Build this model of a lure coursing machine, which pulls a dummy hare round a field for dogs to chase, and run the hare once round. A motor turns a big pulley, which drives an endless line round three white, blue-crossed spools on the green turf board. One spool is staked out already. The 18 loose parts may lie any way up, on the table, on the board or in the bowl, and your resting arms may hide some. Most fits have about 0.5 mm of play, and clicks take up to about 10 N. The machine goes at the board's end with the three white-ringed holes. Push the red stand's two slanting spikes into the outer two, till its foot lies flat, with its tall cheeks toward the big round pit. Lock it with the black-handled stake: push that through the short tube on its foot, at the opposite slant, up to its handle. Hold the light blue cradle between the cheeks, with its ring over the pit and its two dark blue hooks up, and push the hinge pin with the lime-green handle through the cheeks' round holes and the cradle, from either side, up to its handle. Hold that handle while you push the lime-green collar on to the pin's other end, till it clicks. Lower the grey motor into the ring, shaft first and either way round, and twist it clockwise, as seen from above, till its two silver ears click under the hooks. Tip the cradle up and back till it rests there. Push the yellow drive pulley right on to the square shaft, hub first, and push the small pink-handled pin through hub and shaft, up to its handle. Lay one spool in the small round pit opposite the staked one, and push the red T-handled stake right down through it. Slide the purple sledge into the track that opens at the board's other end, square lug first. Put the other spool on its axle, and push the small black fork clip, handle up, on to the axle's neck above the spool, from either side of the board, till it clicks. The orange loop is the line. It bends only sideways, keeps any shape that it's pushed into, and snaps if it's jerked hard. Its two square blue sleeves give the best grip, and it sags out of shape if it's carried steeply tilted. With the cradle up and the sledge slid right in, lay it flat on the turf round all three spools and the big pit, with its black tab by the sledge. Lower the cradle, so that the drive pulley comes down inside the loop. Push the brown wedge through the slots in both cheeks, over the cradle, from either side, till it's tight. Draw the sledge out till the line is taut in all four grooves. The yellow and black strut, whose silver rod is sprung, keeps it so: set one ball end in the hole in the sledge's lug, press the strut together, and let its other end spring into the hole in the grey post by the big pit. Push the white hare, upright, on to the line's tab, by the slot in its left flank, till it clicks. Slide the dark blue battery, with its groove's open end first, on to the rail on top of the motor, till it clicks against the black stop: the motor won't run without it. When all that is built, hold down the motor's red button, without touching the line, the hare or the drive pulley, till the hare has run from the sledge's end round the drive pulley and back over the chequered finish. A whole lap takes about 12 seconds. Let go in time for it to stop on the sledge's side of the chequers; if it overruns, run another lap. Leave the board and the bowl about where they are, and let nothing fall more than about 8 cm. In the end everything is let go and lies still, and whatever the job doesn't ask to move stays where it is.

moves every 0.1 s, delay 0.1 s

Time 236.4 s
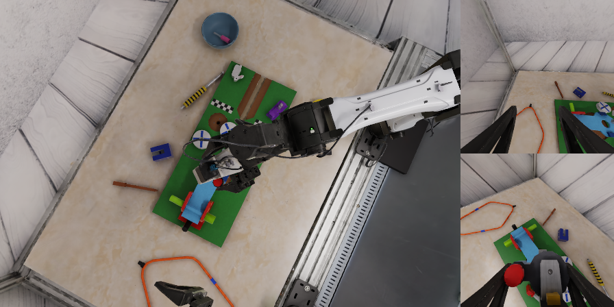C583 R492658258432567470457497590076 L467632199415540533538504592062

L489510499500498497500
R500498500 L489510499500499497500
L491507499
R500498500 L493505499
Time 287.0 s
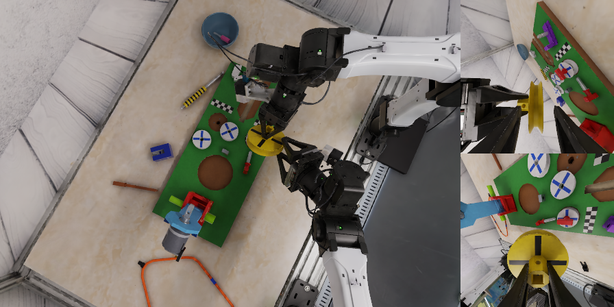C583 R525667282477582448553555565026 L534669275453550572492579440048

L494500508
L495498505
L495497504
L495497504
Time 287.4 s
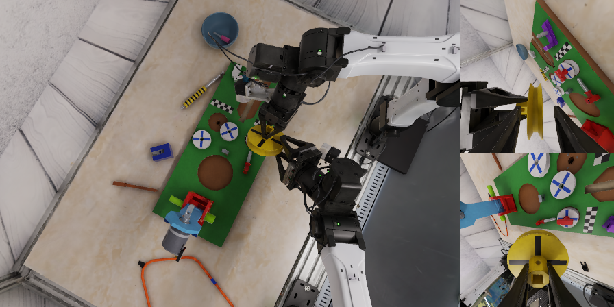C583 R525667282477582448553555565026 L533670276452550572492579439048

L495497504
L496498503
L498499503
hold
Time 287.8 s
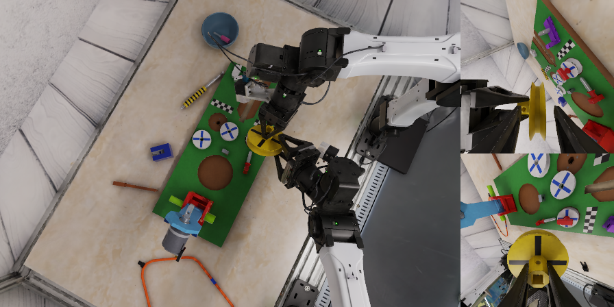C583 R525667282477582448553555565026 L532669277452549573491580440048

hold
hold
hold
L499500499500500499460
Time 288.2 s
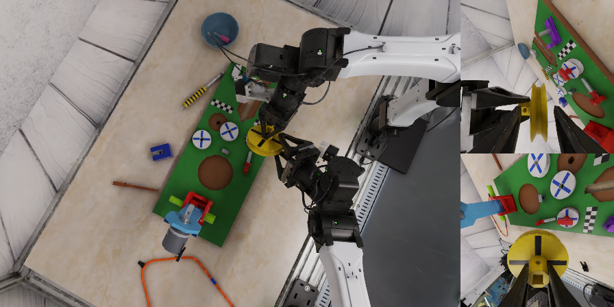C583 R525667282477582448553555565026 L532669277452549573491580440048

L499500499500500499460
L500500499500500500472
L500499500501500500481
L500499500500500500480
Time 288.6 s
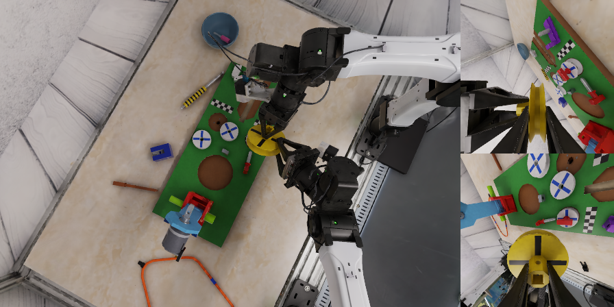C583 R525667282477582448553555564026 L532670277452549573491579440021

L500499500500499500480
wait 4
R500500500500499500514
R500500500500500500513
R500500500500500500512
hold
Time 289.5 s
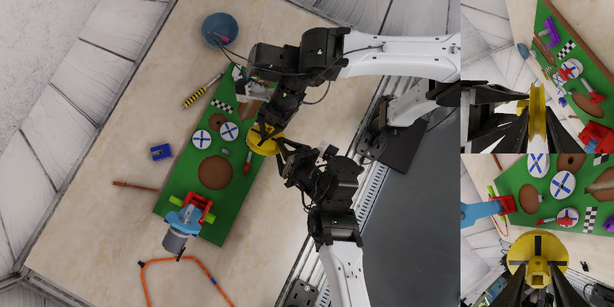C583 R525667282477582448553555564037 L532669277452550573491580440021

hold
hold
hold
hold
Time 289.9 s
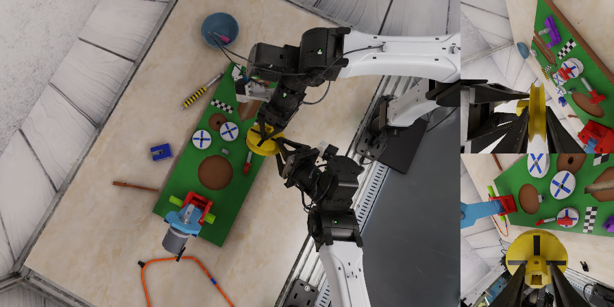C583 R525667282477582448553555564037 L532669277452549572492580440021

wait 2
R504493504500499500500
R508487508500499499500
R507479512
R504472515500500502500
R502479510
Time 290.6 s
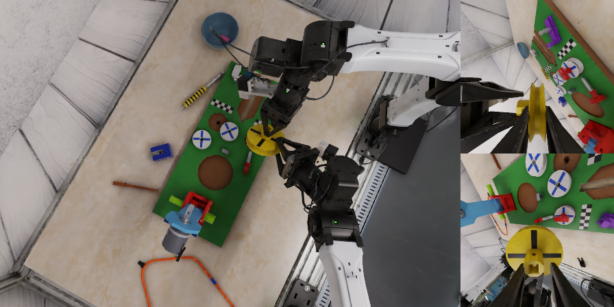C583 R527665284478583448553555565038 L532669277452549572492580440021

R503490504
R502496500
R501497499
R499496499
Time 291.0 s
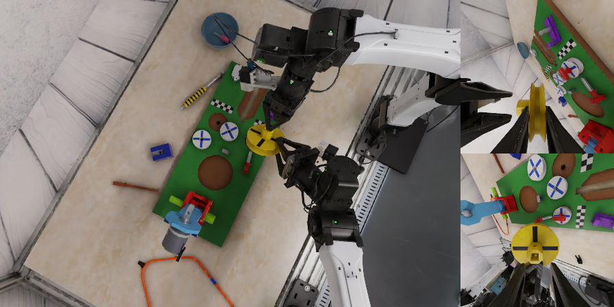C583 R527660287477583449553555565038 L532669277452549572492580440021

R498496499
R498496500
R498497500
hold
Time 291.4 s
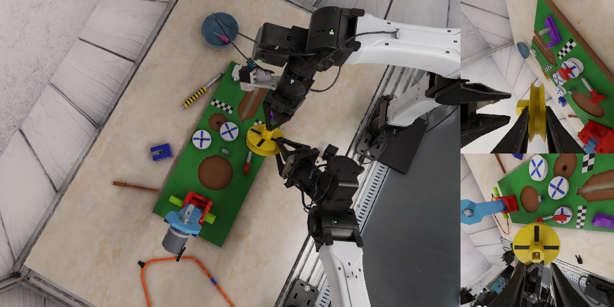C583 R527660287477582448552555565038 L532669277452549572492580440021

hold
hold
hold
hold
